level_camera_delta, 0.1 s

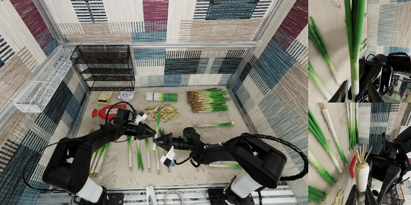R 3 674 285, -96 20 18, -19 -98 4, 13. L -17 663 324, 94 34 -2, 34 -94 -5, 32. Camera 798, -1 78 63, 100 1 0

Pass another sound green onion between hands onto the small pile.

R500500500500500500498 L518510510500497501501
